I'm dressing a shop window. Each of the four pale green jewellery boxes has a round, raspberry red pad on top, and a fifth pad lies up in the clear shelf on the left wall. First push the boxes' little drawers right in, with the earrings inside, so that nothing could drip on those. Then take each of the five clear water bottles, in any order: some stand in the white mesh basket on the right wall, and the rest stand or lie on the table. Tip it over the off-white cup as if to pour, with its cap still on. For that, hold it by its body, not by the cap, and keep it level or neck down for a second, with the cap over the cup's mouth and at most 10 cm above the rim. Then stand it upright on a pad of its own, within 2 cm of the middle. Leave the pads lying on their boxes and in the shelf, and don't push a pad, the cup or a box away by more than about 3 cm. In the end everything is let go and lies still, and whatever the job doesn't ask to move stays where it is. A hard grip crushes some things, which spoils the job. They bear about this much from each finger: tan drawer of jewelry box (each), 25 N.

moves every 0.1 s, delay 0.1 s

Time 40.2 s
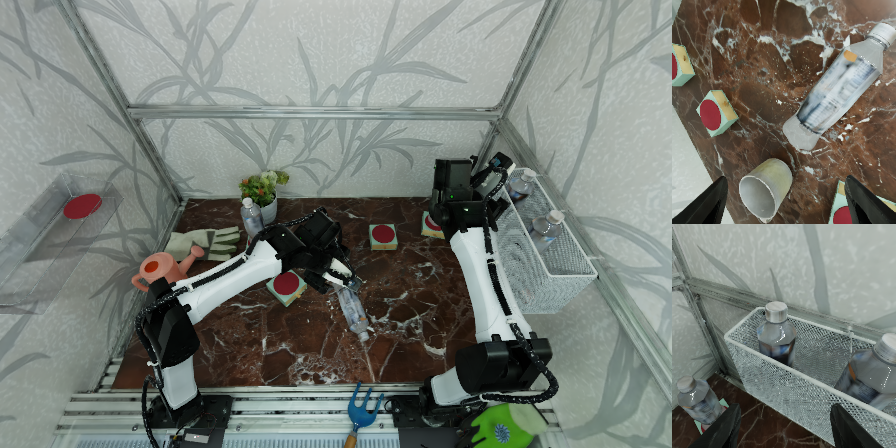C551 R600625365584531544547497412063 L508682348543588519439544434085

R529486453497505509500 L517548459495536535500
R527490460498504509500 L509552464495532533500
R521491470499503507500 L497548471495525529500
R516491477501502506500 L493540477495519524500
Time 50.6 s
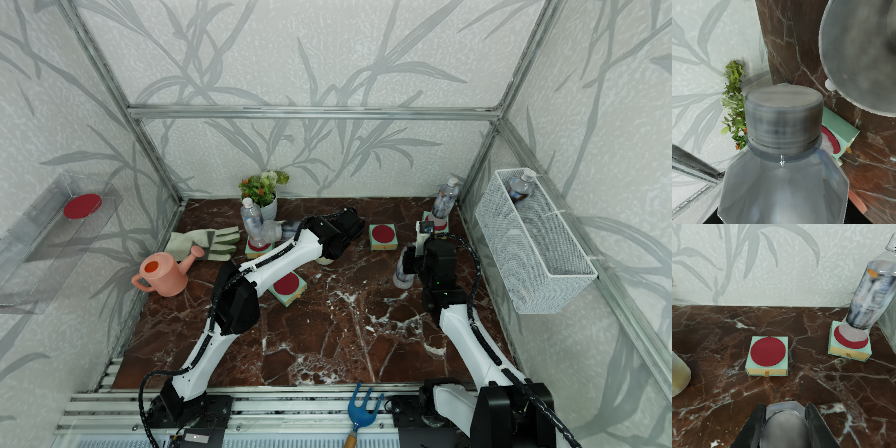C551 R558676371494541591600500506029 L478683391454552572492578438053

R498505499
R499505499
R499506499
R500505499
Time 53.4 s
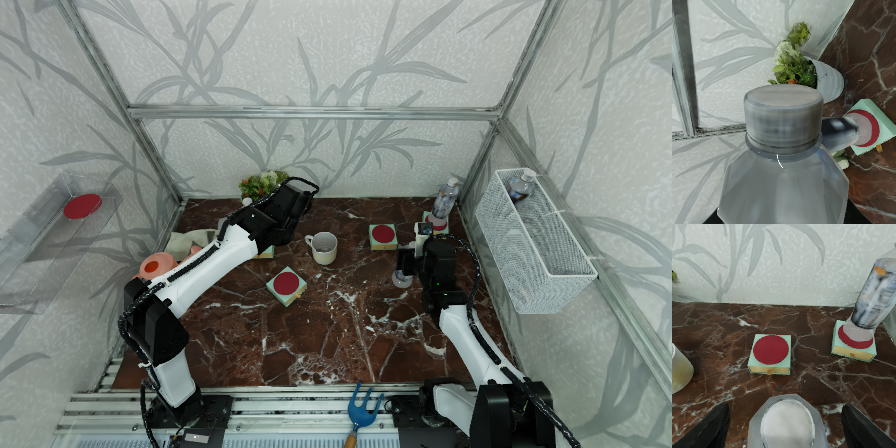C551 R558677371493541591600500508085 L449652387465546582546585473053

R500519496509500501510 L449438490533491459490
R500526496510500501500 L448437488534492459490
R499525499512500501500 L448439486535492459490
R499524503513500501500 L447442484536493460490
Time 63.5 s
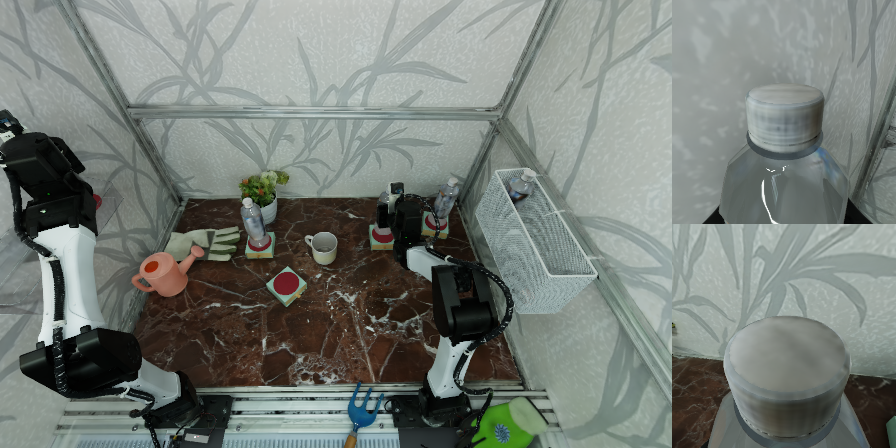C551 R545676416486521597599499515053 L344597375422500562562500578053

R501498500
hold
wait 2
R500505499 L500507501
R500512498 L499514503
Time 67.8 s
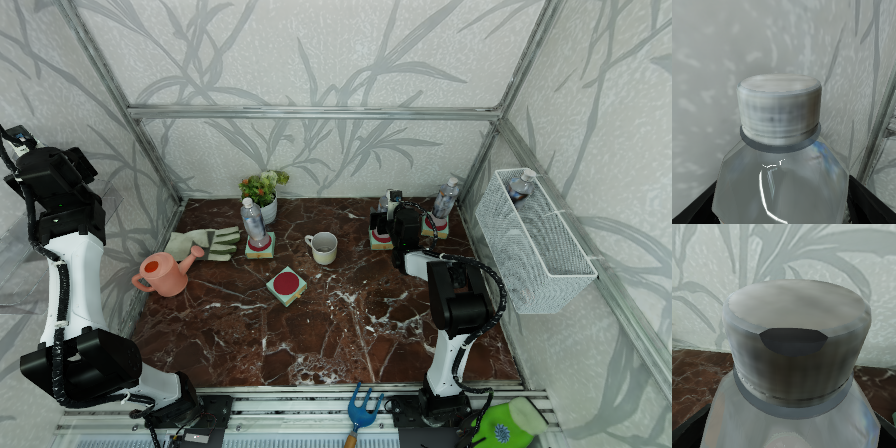C551 R545684415486522597599499515094 L344605376422501563563500578084

R500496500
R500497499
R500497499
R500498499
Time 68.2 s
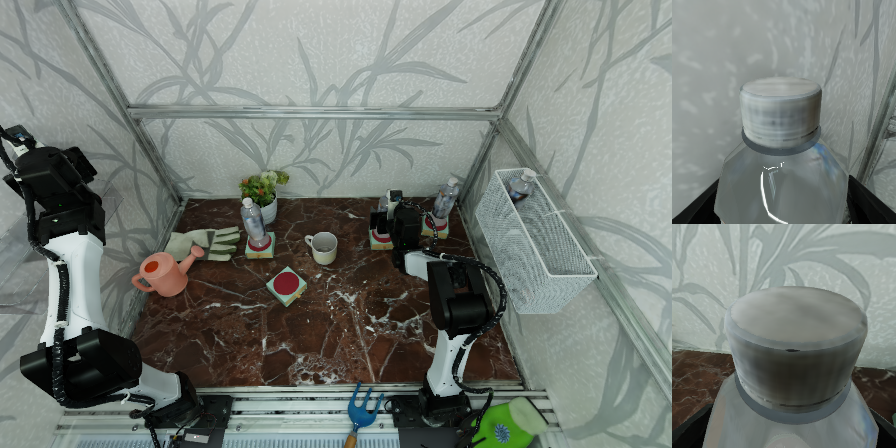C551 R545683415486521597599499515094 L344605376422501563563500578084

hold
hold
R500502500
R500502500
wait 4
R500502500
R502499488 L508497494
R503497477 L516494488
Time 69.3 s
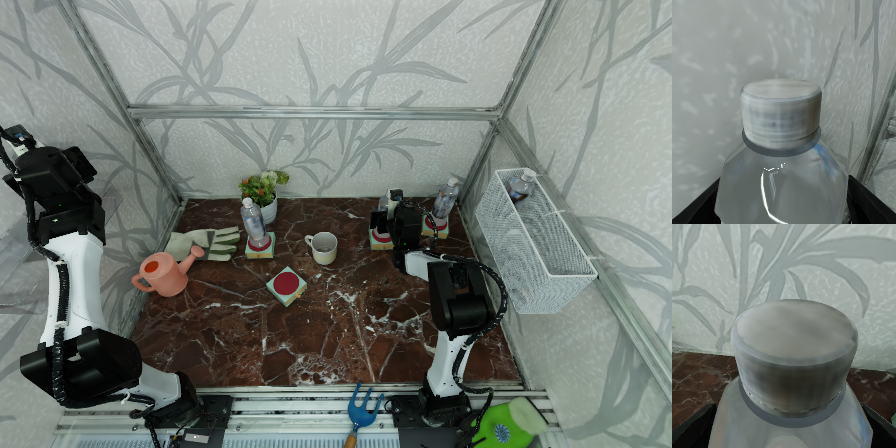C551 R545683415486520597599499515094 L344605376422501563563500578084

R506492458499501500468 L528489477
R509488448499501500468 L540485467
R518469450498508501482 L541487464
R527456457495514501500 L535493466498497499500
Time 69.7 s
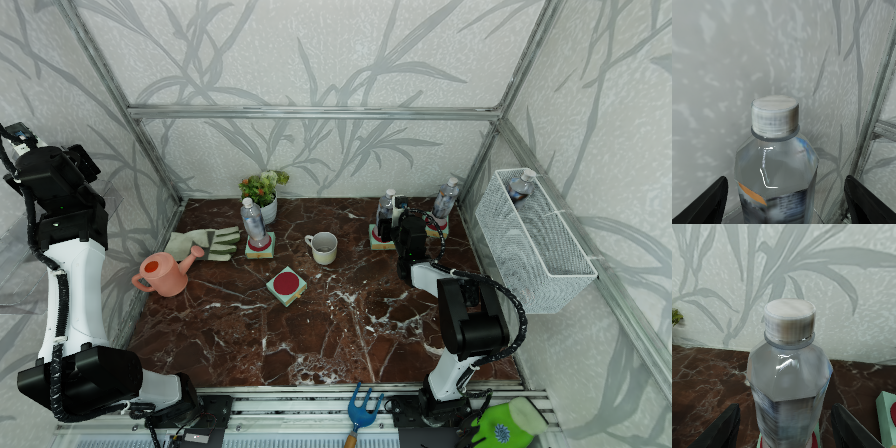C551 R547675401486519597599499514063 L355597369424496565565498576084

R539449468492520501500 L522505476495497498500
R546454473488524502500 L515514485493497497500
R553460480485526502500 L507519492492497497500
R556467481483527502500 L504518495493498498500
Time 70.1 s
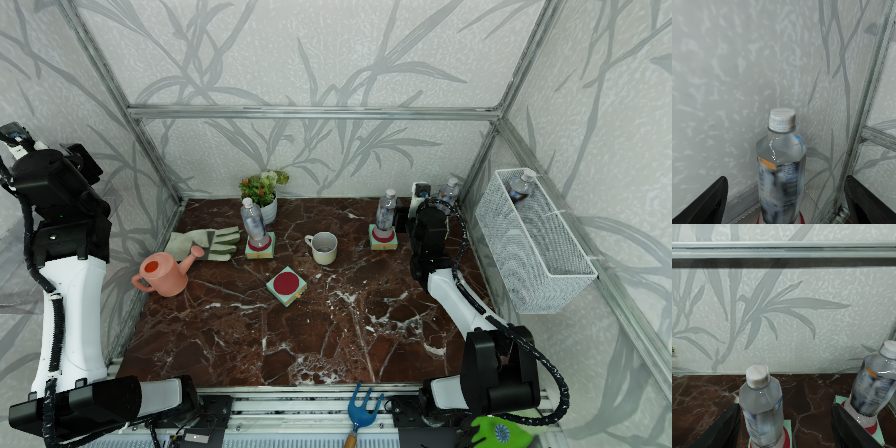C551 R559648392505514599600501494063 L361594363423496564564497577084

R559472480482527502500 L502516496494498499500
R560473478482528502500 L502514496495499499500
R562474475482528503500 L502512496496499499500
R564476473482529504500 L503510496496499499500
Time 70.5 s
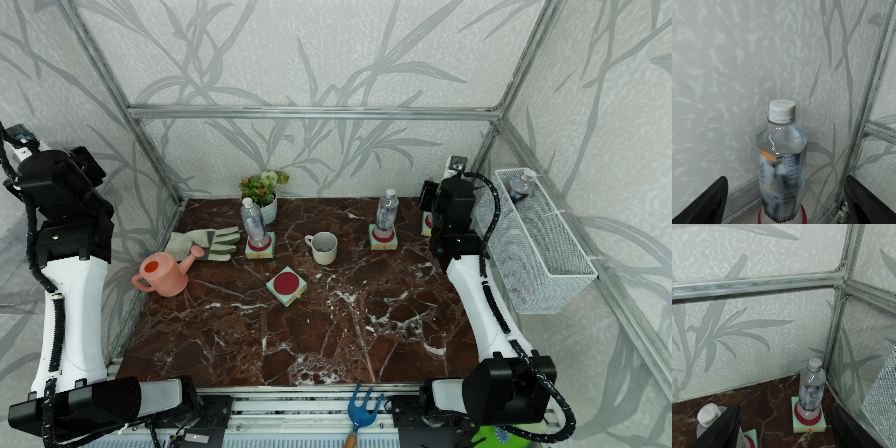C551 R577626386531520593595502468063 L360596363422498563563498578084

R570490476481530506500 L503508496496499499500
R574504479479531508500 L502505498
R571521487479528509500 L500504499
R565529494481525509500 L500503500
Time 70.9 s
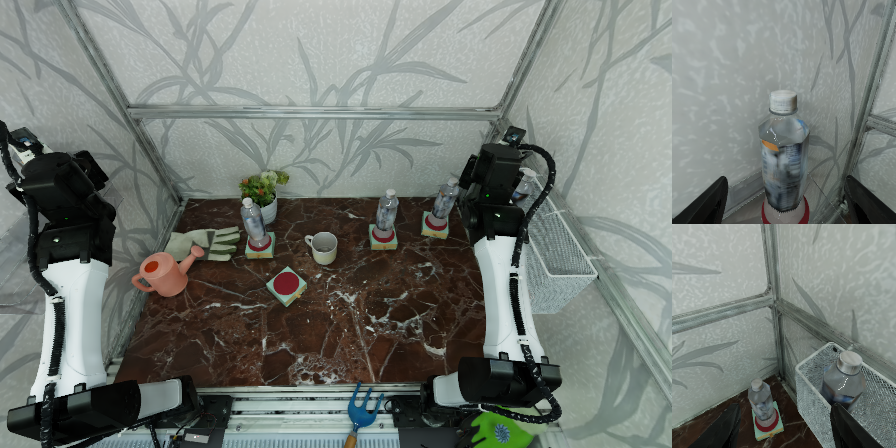C551 R600612380556527578580504441063 L361597362422500562562500578084

R548535499483518508500
R535534503486513507500
R518529502490508506500
R509522501493505504500
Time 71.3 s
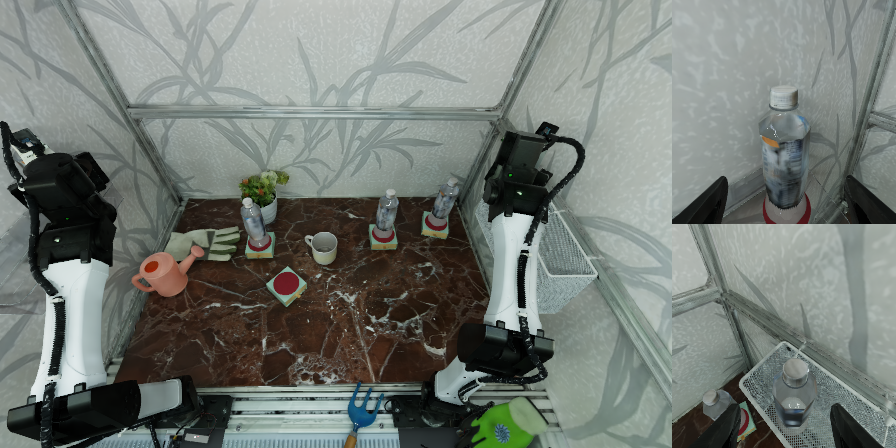C551 R613616379566538566570501429063 L361598362422501562562500578084

R504517501494503503500
R503515502495503502500
R503514502496502502500
R504516503495502502500
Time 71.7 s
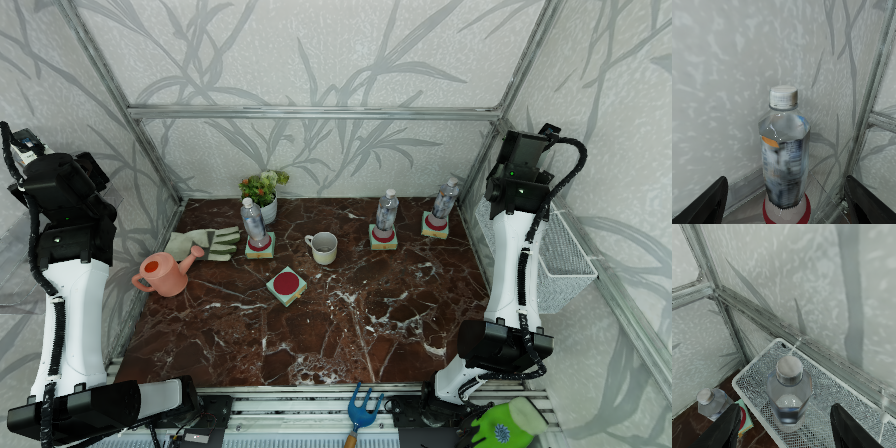C551 R613617379566539564569501428063 L361598362422501562562500578084

R503516504495502502500
R503513503496501502500
R501506501
R500498499
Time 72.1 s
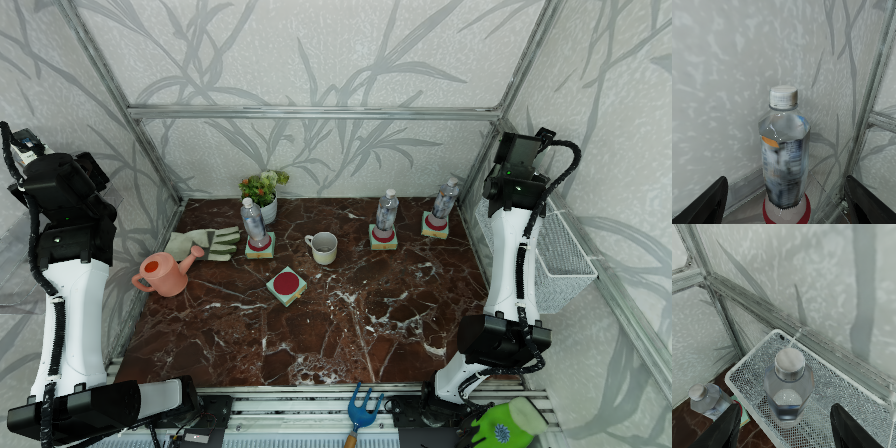C551 R614622380566544561568499427063 L361598362422501562562500578084

R500495499
R500495499
R500496499
R499496499
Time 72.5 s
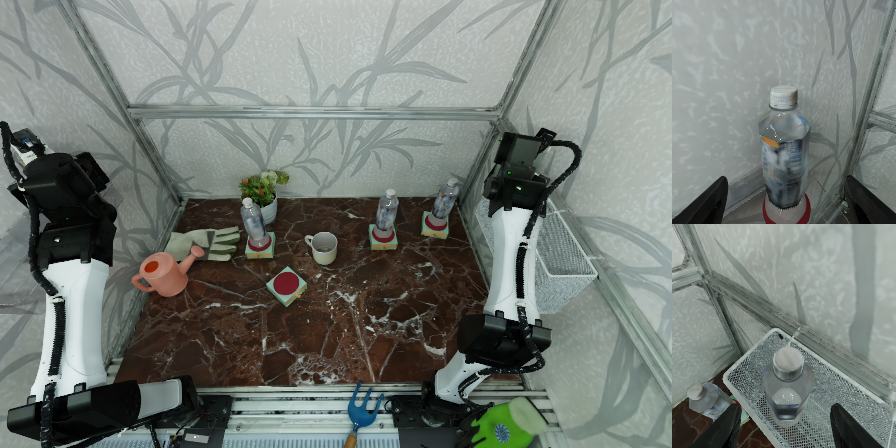C551 R614621380566543561568499427063 L361598362422501562562500578084

R499497499
R499497499
R499497500
R499497500
R499497500
R499498500
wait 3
R505501505
R512504510
R520508517
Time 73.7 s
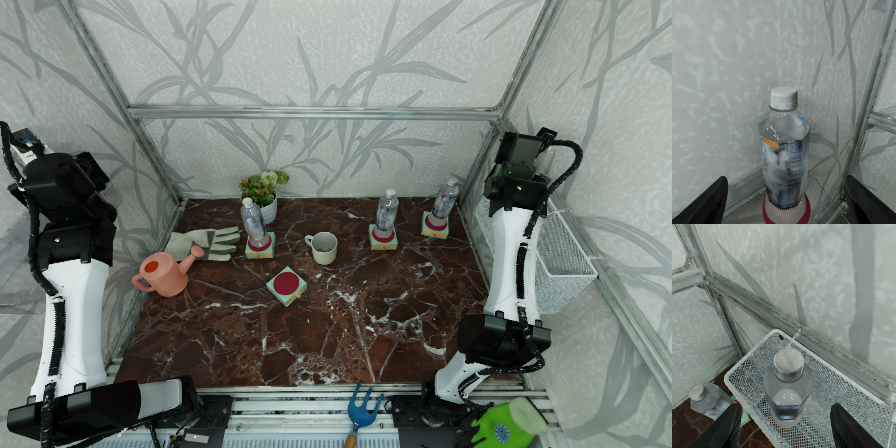C551 R615621380566543562568501427063 L361598362422501562562500578084

R526514526
R525520531
R522522530497498499500
R515517524498498499500
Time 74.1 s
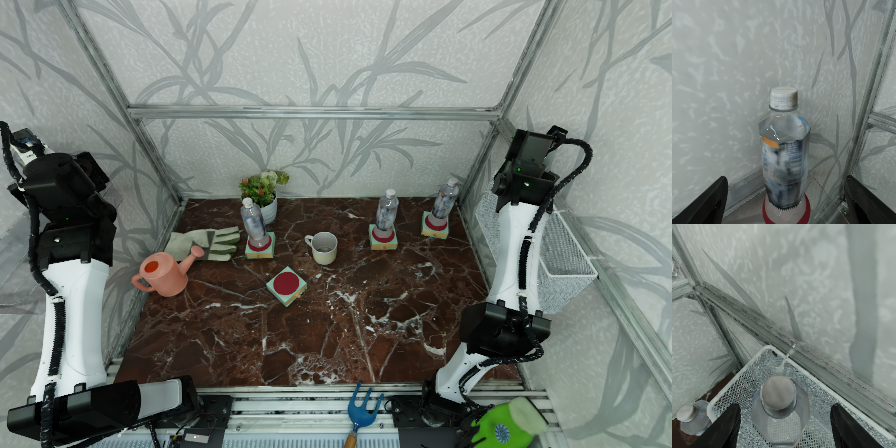C551 R623624385567543561567501426063 L361598362422501562562500578084

R511510518
R507505514
R505505511
R504507509
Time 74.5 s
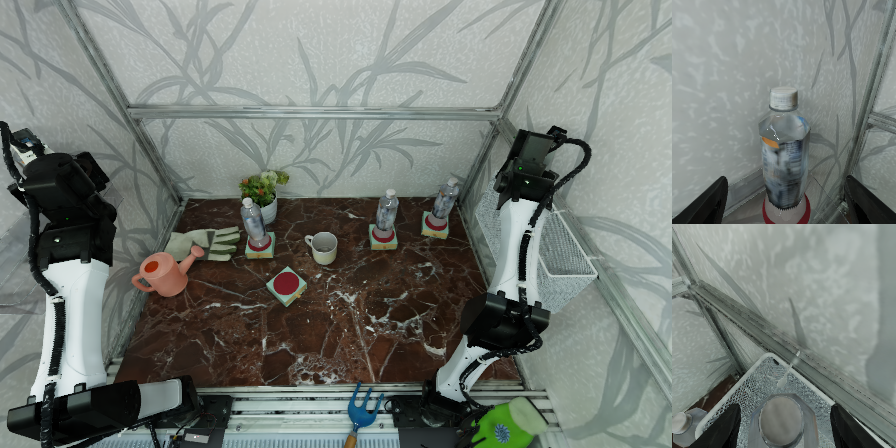C551 R624624387566542562568502427063 L361598362422501562562500578084

R504509509
R504510508
R504510508
R504510507
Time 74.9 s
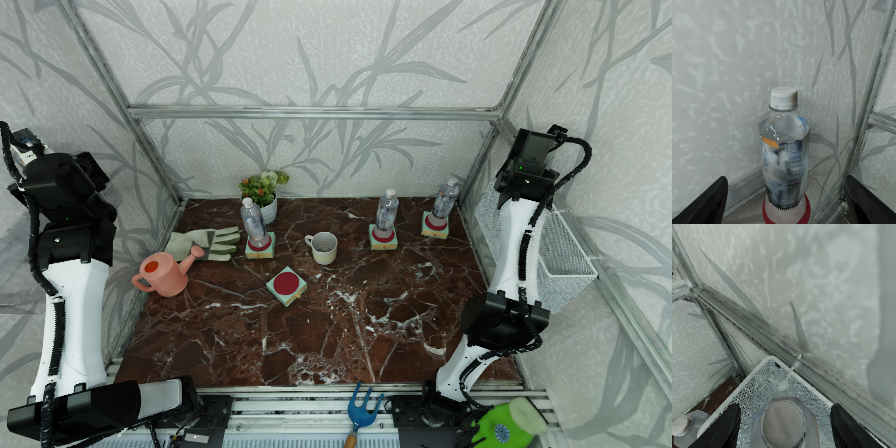C551 R625625388566542562568501427063 L361598362422501562562500578084

R502507505
R501503502
hold
hold
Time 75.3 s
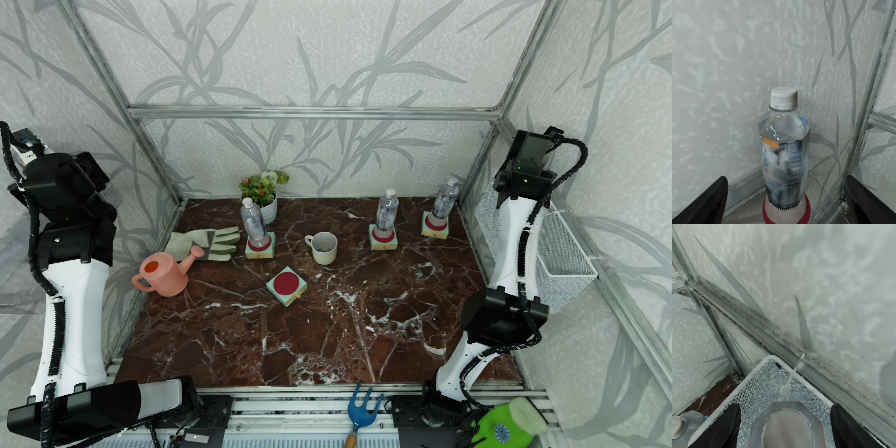C551 R626627390566543562568500427063 L361598362422501562562500578084

hold
hold
R500500499500500500460
R500500499500500500460
